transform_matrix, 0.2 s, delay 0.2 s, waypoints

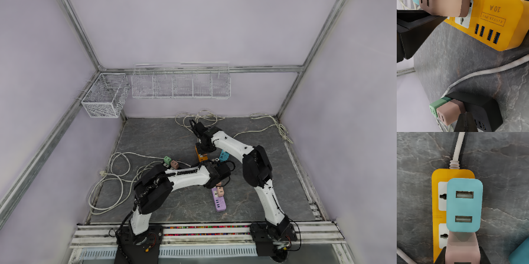R 411 -1 72, 29 7 -96, 29 -96 2, 26. L 292 52 95, 69 36 -63, -55 -31 -78, 0. Camera -109 41 884, 63 -1 -77, -2 -100 0
right matrix: 0.915 0.285 0.287 0.411 0.277 -0.958 0.069 -0.001 0.295 0.016 -0.955 0.072; gripper: 0.026
left matrix: 0.471 -0.549 0.690 0.292 -0.882 -0.309 0.357 0.052 0.017 -0.777 -0.629 0.095; gripper: 0.000

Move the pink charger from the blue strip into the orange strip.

right matrix: 0.910 0.285 0.302 0.411 0.274 -0.959 0.079 -0.001 0.312 0.011 -0.950 0.060; gripper: 0.000
left matrix: 0.470 -0.551 0.690 0.292 -0.882 -0.308 0.355 0.052 0.017 -0.776 -0.631 0.094
